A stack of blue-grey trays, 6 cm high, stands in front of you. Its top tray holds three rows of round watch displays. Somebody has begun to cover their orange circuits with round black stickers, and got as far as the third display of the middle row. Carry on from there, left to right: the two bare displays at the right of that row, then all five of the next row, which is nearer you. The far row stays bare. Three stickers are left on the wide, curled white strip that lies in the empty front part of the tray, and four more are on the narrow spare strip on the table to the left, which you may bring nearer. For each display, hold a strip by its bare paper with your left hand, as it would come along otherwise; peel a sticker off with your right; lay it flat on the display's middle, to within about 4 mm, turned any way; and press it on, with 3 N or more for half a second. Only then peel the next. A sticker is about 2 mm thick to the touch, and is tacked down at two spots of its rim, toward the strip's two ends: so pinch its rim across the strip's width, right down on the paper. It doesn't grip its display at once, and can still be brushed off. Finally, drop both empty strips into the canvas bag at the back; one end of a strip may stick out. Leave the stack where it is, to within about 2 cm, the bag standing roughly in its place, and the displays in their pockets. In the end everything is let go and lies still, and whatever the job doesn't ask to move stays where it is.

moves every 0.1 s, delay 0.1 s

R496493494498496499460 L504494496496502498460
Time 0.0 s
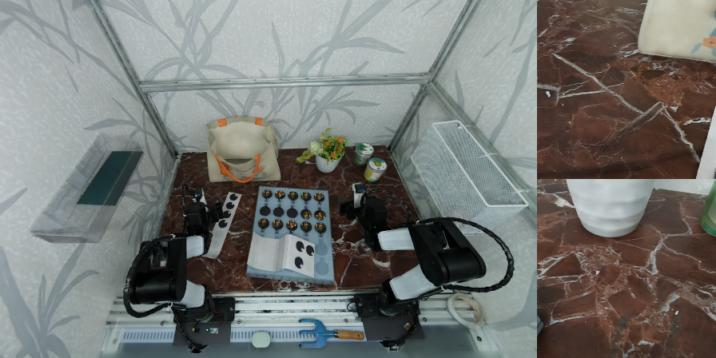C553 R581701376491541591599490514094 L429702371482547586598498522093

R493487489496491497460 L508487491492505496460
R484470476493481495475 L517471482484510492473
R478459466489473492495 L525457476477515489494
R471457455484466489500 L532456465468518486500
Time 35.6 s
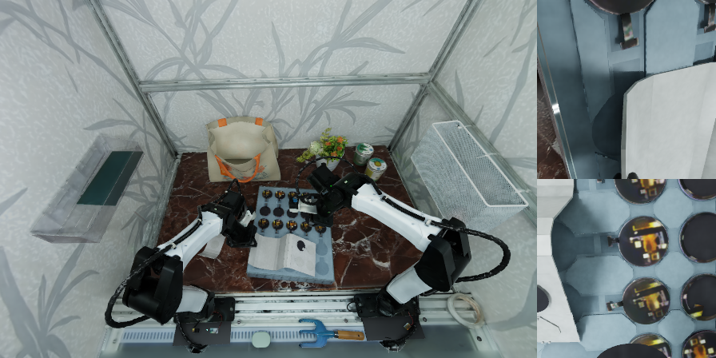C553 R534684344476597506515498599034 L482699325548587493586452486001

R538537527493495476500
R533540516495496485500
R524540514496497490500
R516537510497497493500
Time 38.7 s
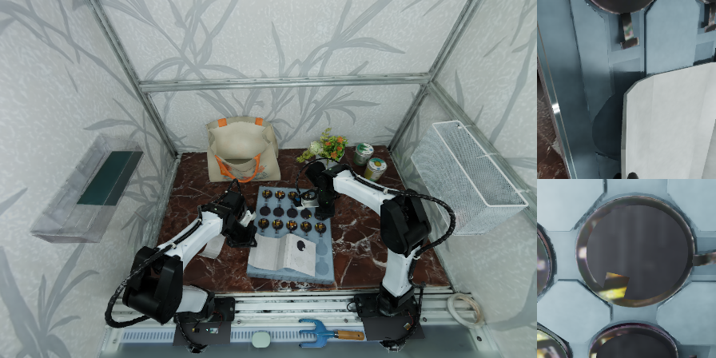C553 R548703358502600498510502599044 L482700325548588493586452487001

R499499502
R499499502
R499495502
R499491501
R498492501
R498495500
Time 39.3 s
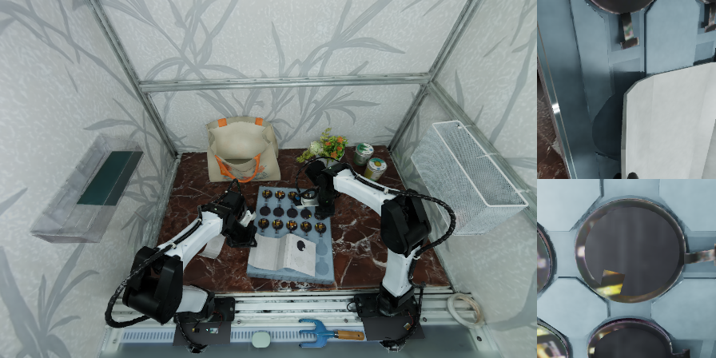C553 R548702358501600499510501600044 L482700325548588493586452487001

R499497499500500500464
R500499499500500500464
R500500499500500500482
hold
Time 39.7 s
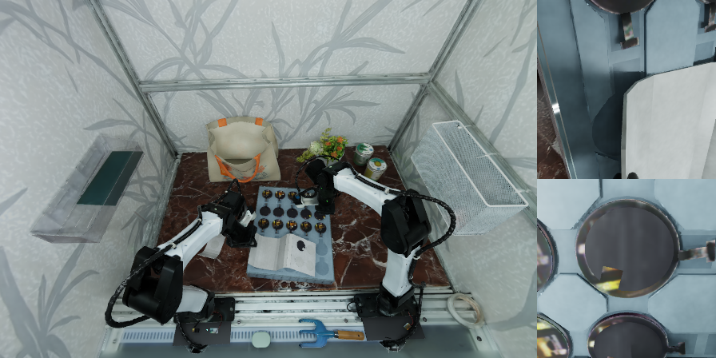C553 R548701359501600499510501600007 L482700325548588493586452487001

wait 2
R500507499
R500514499
R500519499
R499522501
R498517503
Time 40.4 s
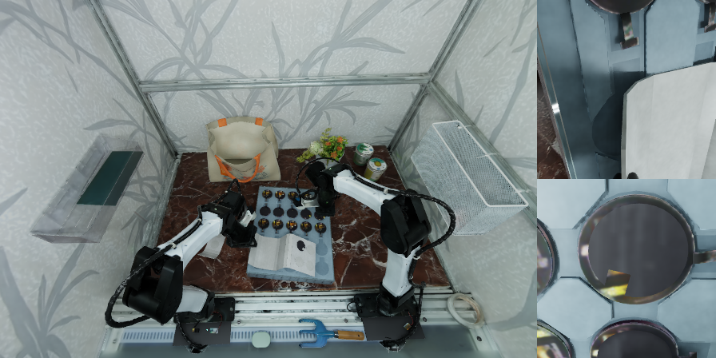C553 R548703358502600498510502599007 L482700325548587493586452487001

R498513503
R498513503
R498513503
R498513503
R498513503
R498513503
R498513503
R498513503
R498513503
R498513503
R498513503
R498513503
R498513503
R498503503
R498493503
R494474495502501509500
R490455488503501516500
R482446469504502527500
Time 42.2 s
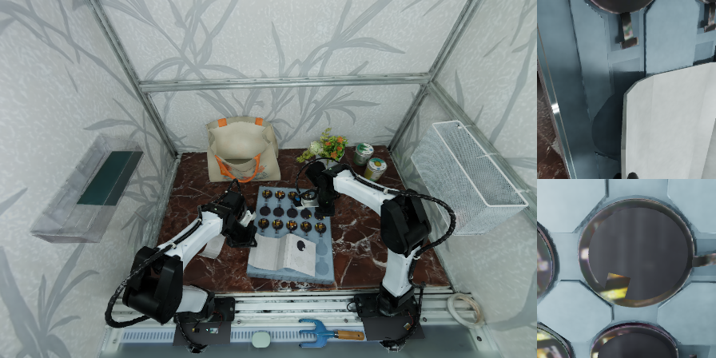C553 R547702357500600498510502599007 L482699325548587493586452487001

R476444453505503536500
R470462437504503538540
R460478433504503538540
R455490439504502536525
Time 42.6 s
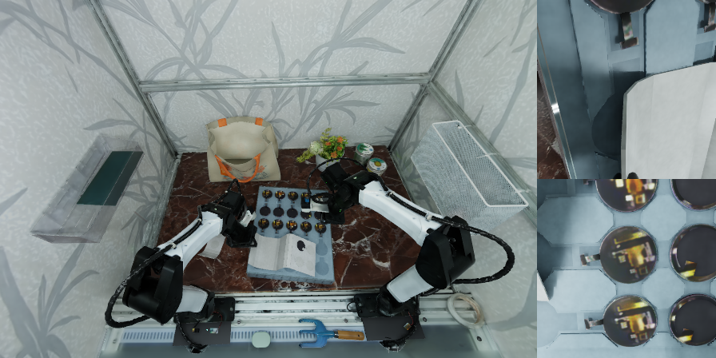C553 R544688341471596503512500599035 L482699325548587493586452487001

R453492446504503534505
R456497469504504528500
R457502487504504522500
R461507503503504515500
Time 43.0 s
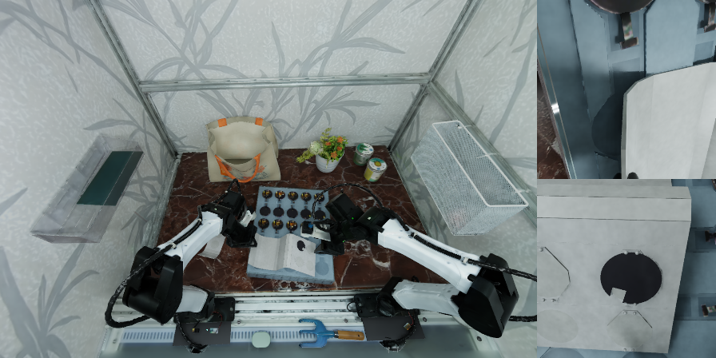C553 R534690321449586504512503599050 L482699325548587493586452487001

R466510509503504511500
R473507511503503509500
R480504510504502507500
R484501509504502506500
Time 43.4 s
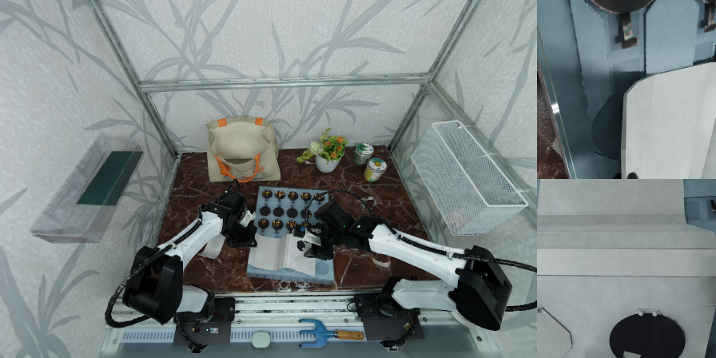C553 R527695321444583504514504599050 L482699325548587493586451487001

R486501508504501505500
R490501506503501504500
R492501505503501504500
R494499505503501504500
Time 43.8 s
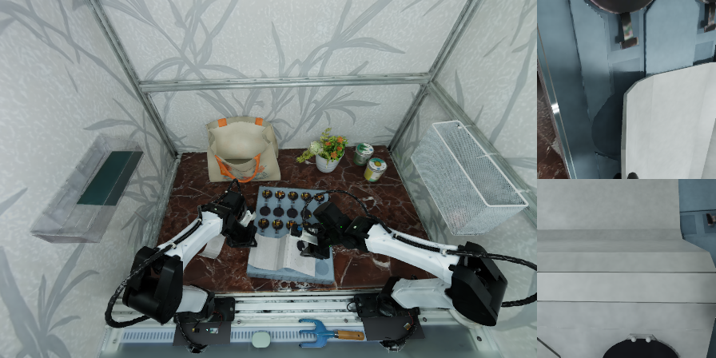C553 R524696322442582505514504599050 L482699325548587493586451487001

R494499504503501503500
R495498504503501503500
R495498504503500503500
R496498504503500503500
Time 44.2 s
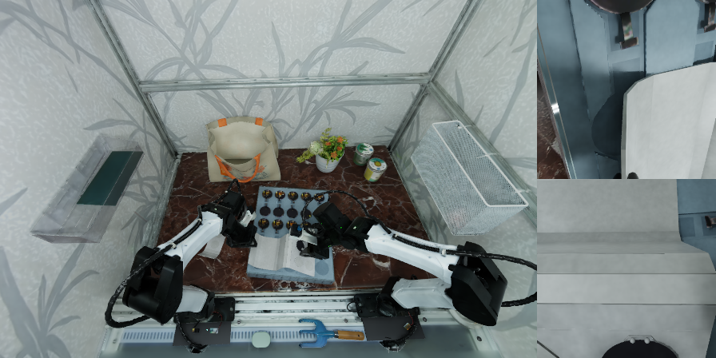C553 R524696322442581506515503599050 L482699325548587493586451487001

R496498503502500502500
R497498502
R499498501
R500499501
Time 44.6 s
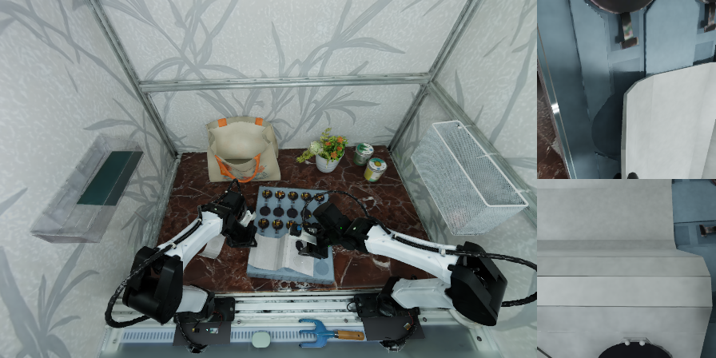C553 R523696323440580508515502599050 L482699325548587493586451487001

hold
hold
R500500500500500500480
R500500500500500500480
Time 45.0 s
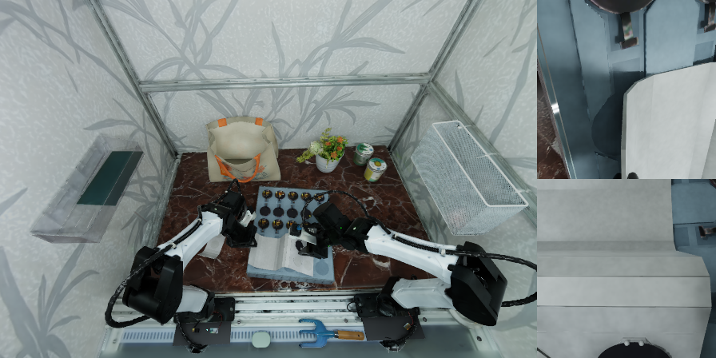C553 R523696323440580508515501599046 L482699325548587493586451487001

R500500500500500500489
hold
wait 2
R505495499500500500506
R509489498
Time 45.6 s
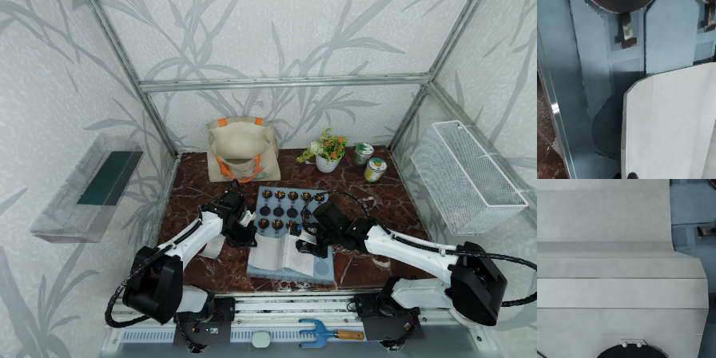C553 R523696323440580508515501599034 L482699325548587493586451487001

R513482497
R516476496
R517471496500499502500
R517469496500499503500
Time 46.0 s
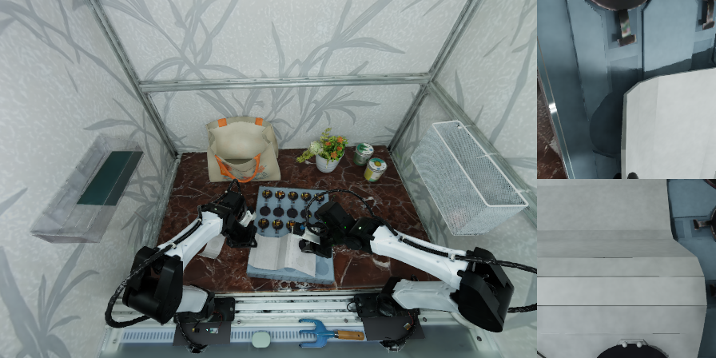C553 R526692322440580508516501599034 L483699325549587492586451487001

R515472497500499503500 L498501501
R513476496500498503500 L497501501
R507484495499497502500 L498501501
R504490495499497501500
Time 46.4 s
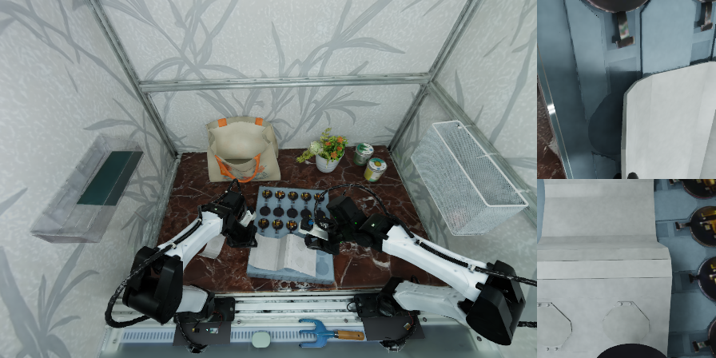C553 R530685323438578510517501599034 L483699325548587492586451487001

R502492496
R501492497
R500491498
R500491499
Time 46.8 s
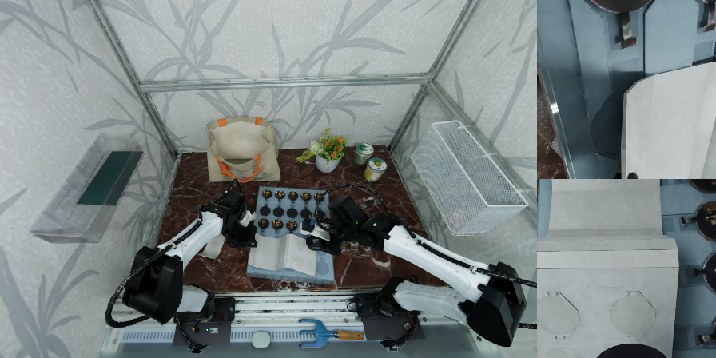C553 R531685322439579508516502599034 L483699325548587492586451487001

R500492500
R500494500
R500498499
hold
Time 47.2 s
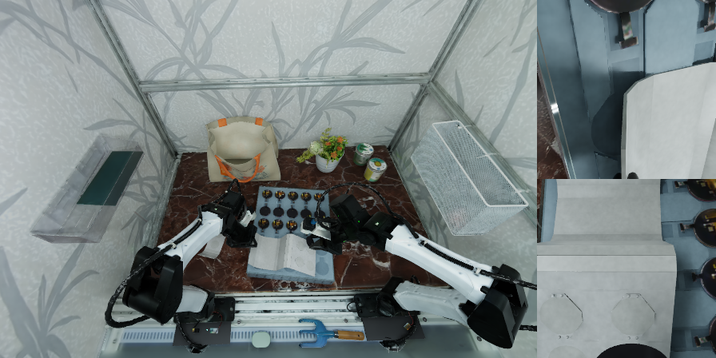C553 R531683322437577508515502599034 L483699325548587492586451487001

hold
hold
hold
L500500500500500500540
L500500500500500500540
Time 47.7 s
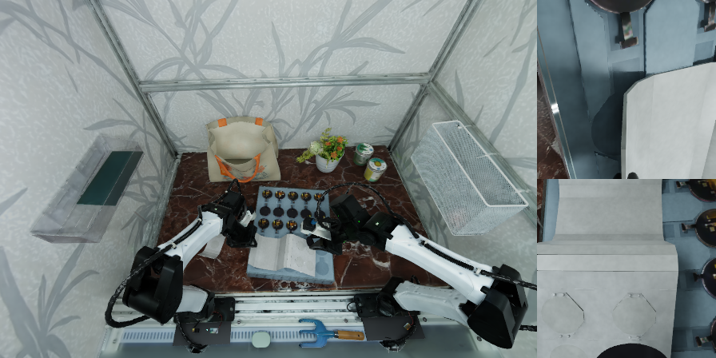C553 R531683321437578508514502599034 L482700325548587492586452487007

L500499500500500500534
L501499500500500500509
L501499500500500499505
hold
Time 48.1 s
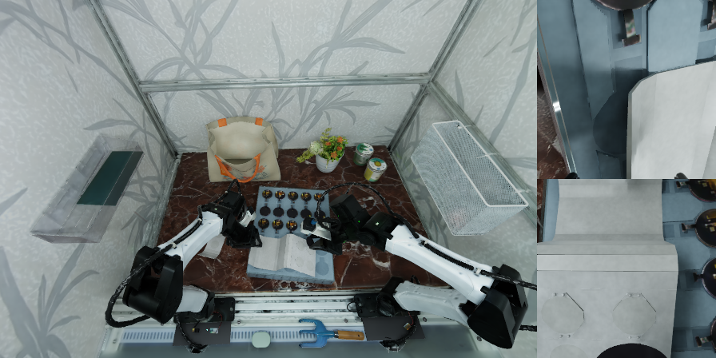C553 R531683321437578508514502599034 L482700325547588492587452487047

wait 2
L496491501
L491482502
L483472502500499499500
L478465500500498499500
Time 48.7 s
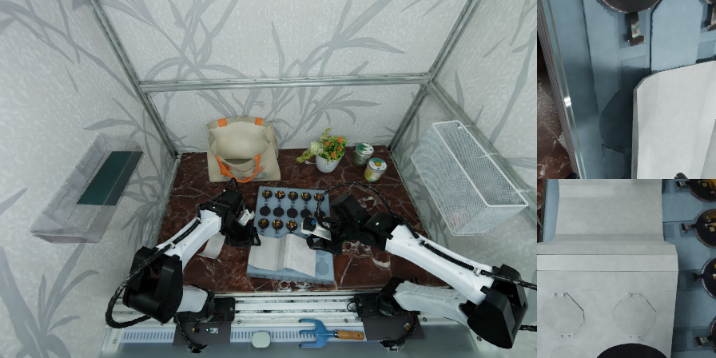C553 R531683321437577508514502599034 L480697326547588493587452488047

R495500504498505498500 L469472492500487499500
R490500507496510496500 L463481485499476499500
R479500515491521492500 L458491479498466499500
R470503521487530488500 L456498477496461499500
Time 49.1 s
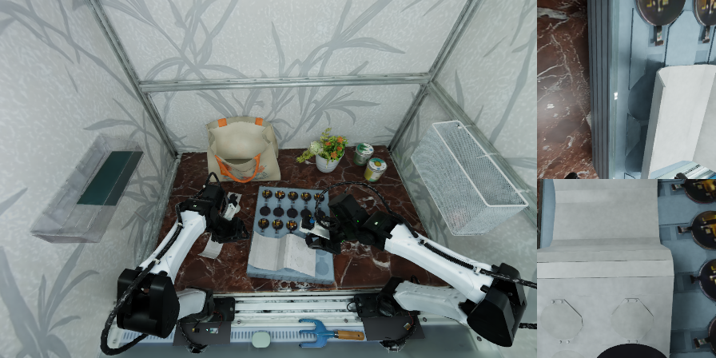C553 R529682322438578509518503598034 L470689327548588504588452500047

R466506527483539484500 L456502479495458499500
R468508529482544482500 L456503481495457499500
R471509529481547480500 L455504482495457499500
R474510527481548479500 L454505482495457498500
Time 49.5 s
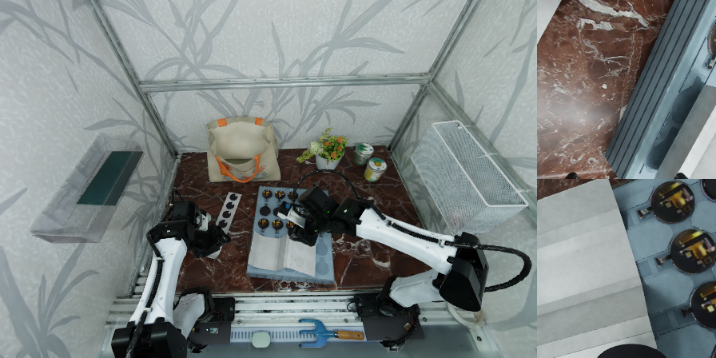C553 R515681330452587513547513587034 L455687322543587525578450537047

R476512525480548478500 L455506481495458498500
R479514522480548477500 L457506481496460498500
R483517518479547477500 L468511483496466498500
R487520514479545476500 L478517486496470498500
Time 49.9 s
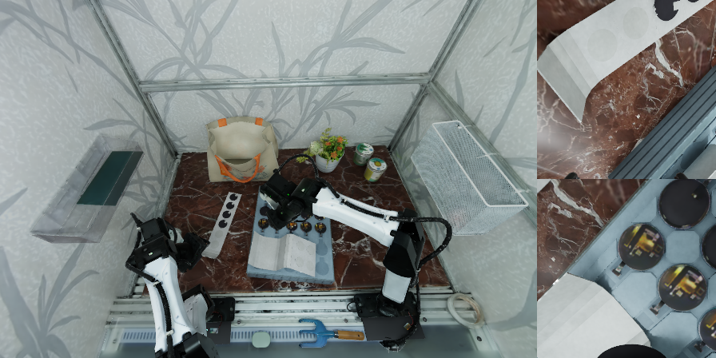C553 R499680340470595513580517557034 L438686318527586542552450569047

R495533509482534477500 L489528489497475498500
R500544505485524478500 L493534492498475499500
R508555500488514479500 L493531497499478500500
R506556502491508482500 L493524500500481501500
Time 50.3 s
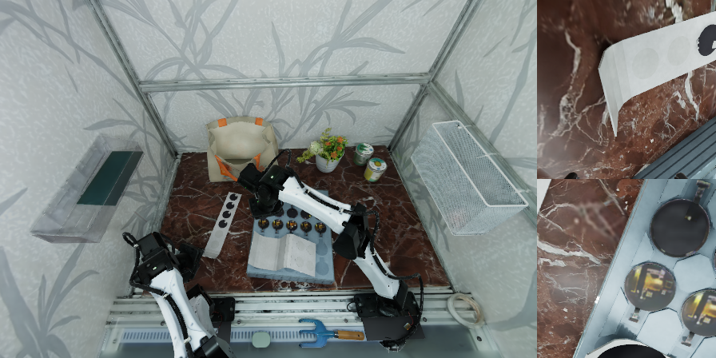C553 R489686347484599506595514527034 L436694313519587545532452581047

R509547502494505485500 L492513504501487502500
R509537504496503488500 L493507504501491502500
R512528504498502490500 L494504504501494501500
R512523505499502492500 L495503503501496501500
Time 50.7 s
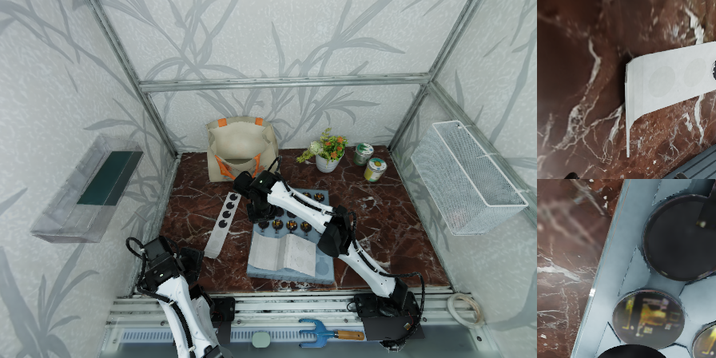C553 R488697347493600500597507523034 L435698313513588546523452585047

R512520504499501492500 L497504502
R511519504499501493500 L497504501
R510515504500501493500 L498503501
R510515504500501493500 L498501501
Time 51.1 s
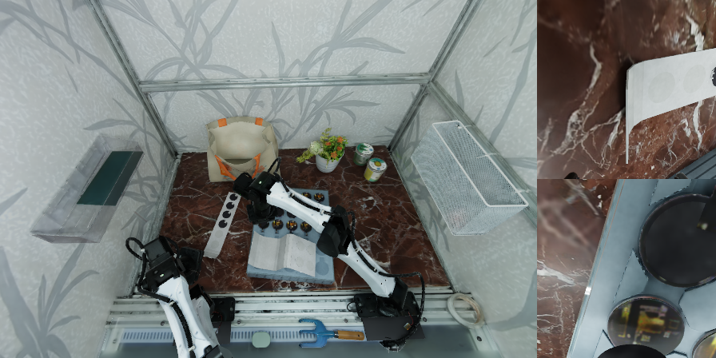C553 R489699347494600499597506523034 L434699314512588547521452585047

R509515503500501493500
R509515503500501493500
R509514502499501494500
R508510501499501495500
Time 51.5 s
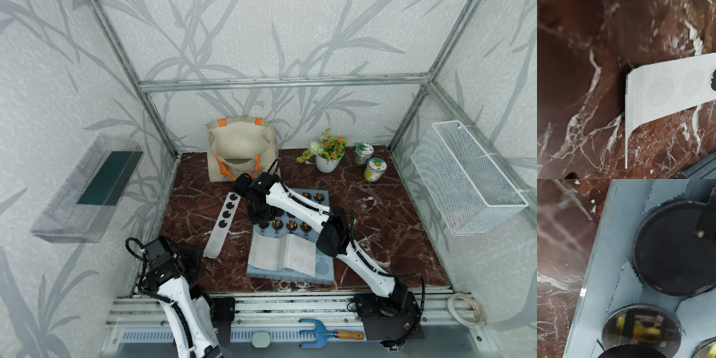C553 R489701348497600500597503523034 L433699314511587547521451585047

R506504500
R504501499
R501500499
R500501499
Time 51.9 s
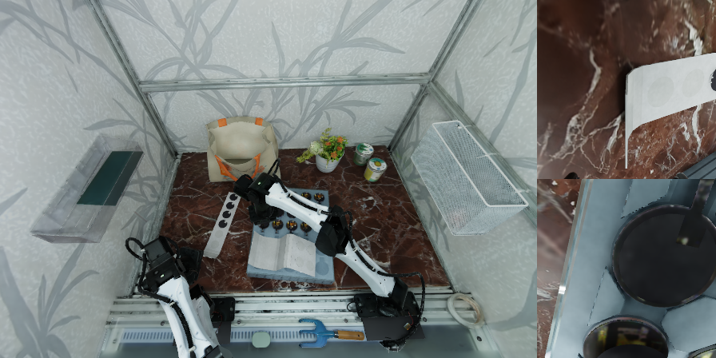C553 R491702349500600499598500522034 L433699314511587547521451585047

hold
hold
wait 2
R497499499
R496499498
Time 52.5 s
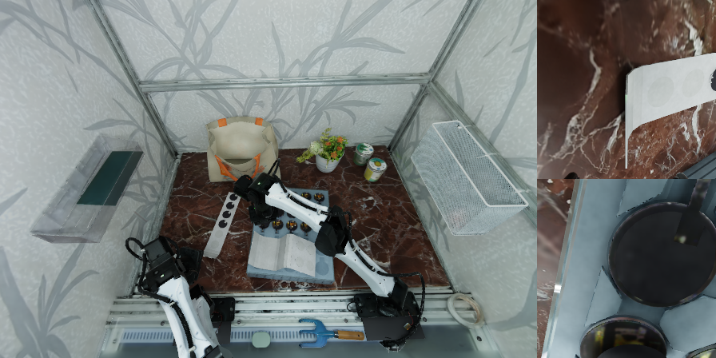C553 R491702349500600499598500522034 L433699314511587547521451585047

R495500498
R497500497
R498500497
R499500497
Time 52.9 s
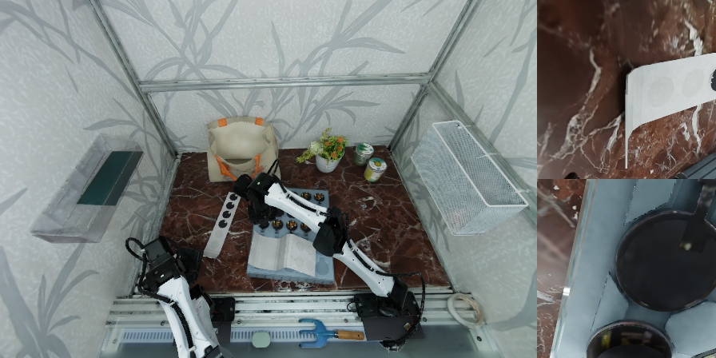C553 R490702349500600499598500521034 L433699314511587547521451585047

R499499498
R499499498
R498500498
R499500498
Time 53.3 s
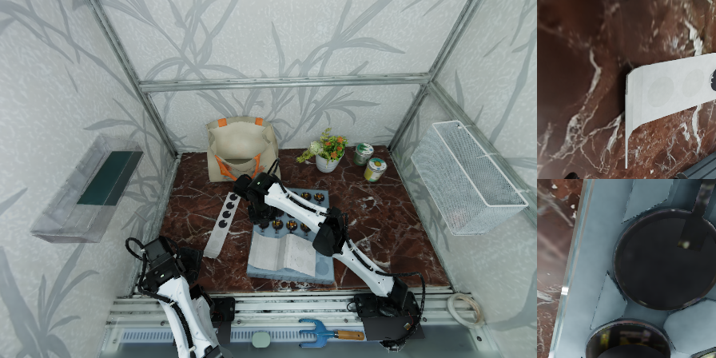C553 R491702349500600499598500521034 L433699314511587547521451585047

R499500498
R499500498
R499500498
R499500498
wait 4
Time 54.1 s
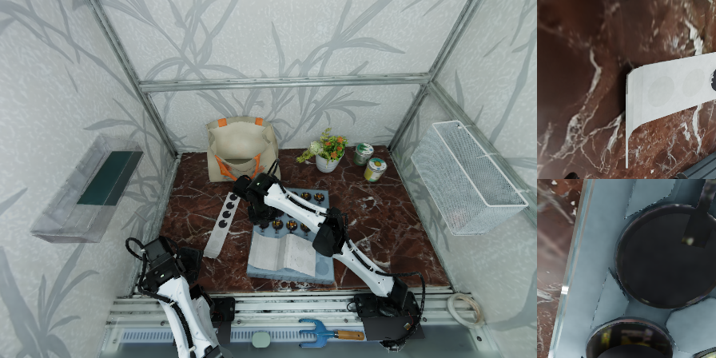C553 R490703348501600499598500521034 L434699314511587547521451585047

hold
hold
R499499500500500501514
R499499501500500501509
R499498501500500501505
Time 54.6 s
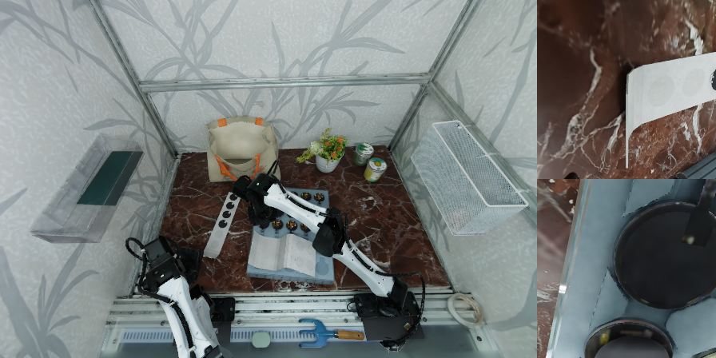C553 R491703348501600498598499521042 L434699314511587547521451585047

R498496502
R498496502
R498496502
R499497501
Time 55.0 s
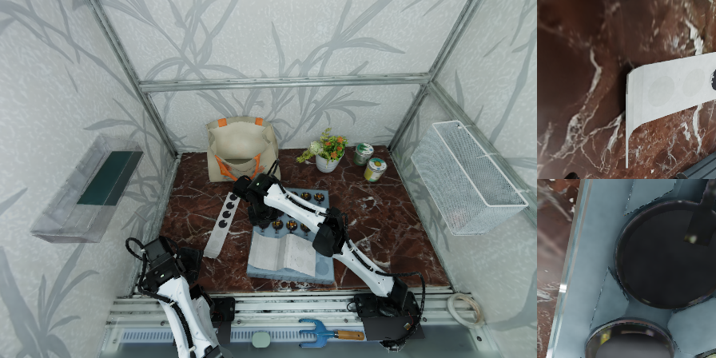C553 R490703348500600498598500521044 L434699314511587547521451585047

R501496501501500501500
R503498499
R502496500501500501500
R499490503503500503500
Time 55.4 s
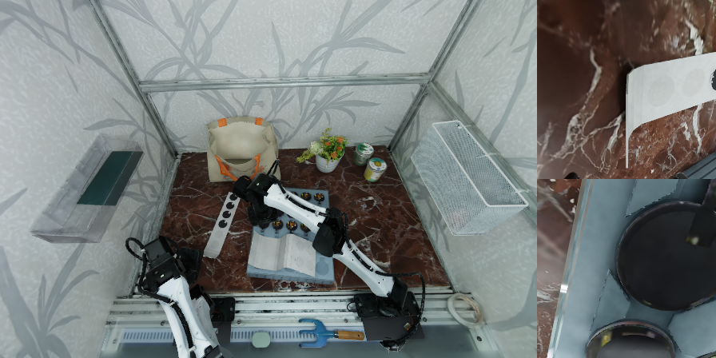C553 R490703348501600498598500521044 L434699314511587547521451585047

R499490503502500503464
R497486504503500504464
R498487504503500503475
R498487504503500503475
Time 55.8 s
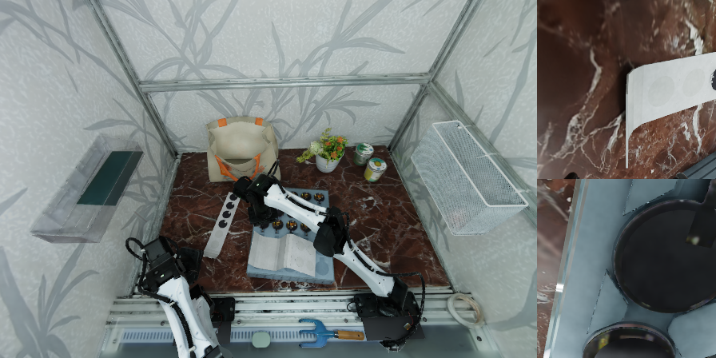C553 R491704348501600498598500521034 L434699314511587547521451585047

R498487504503500503475
R498494504502500502490
R499502503501500501490
R499509502
R501514501
R501511500
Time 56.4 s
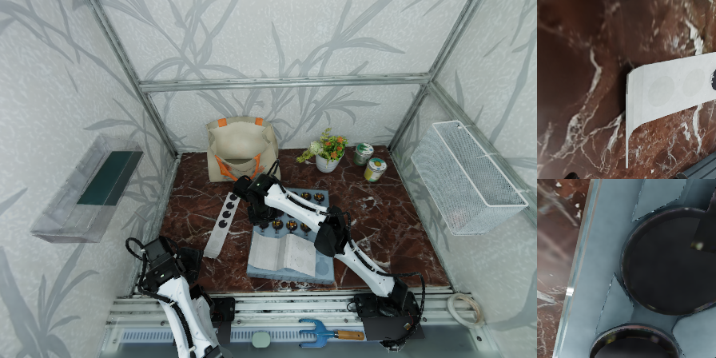C553 R490704349499600499598501521034 L434699314511587547521451585047

R500509501
R500509501
R501509501
R500509500
R500509500
R500509500
R501508501
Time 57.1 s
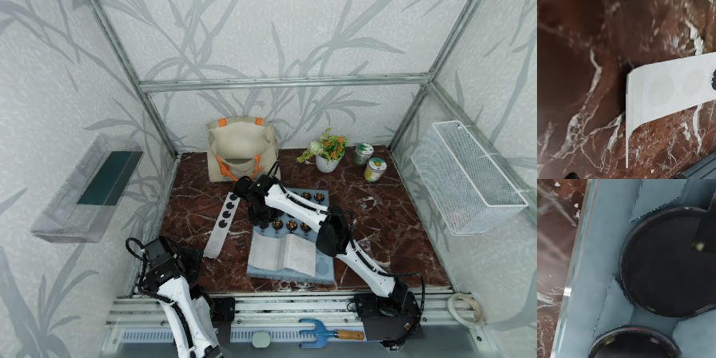C553 R490704348499600500598501521034 L434699314511587547521451585047

R501508500
R501508500
R501508499
R501508499
R502508499
R502508500
R501505500499500498514
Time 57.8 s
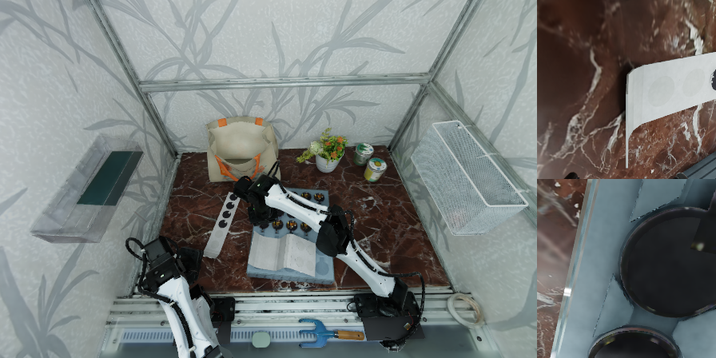C553 R490704348498600500598502521034 L434699314511587547521451585047

R500502500499500498506
R499499500499500498505
R502498498498500497500
R507497496498500497500
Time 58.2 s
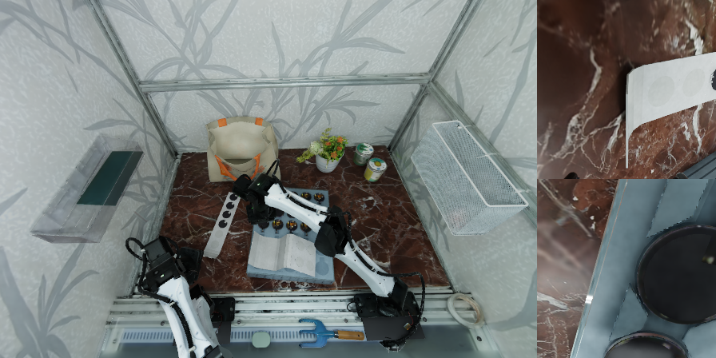C553 R488703350495600502598504521040 L434699314511587547521451585047

R510496494498500497500
R510495494498500497500
R506487496
R505487496
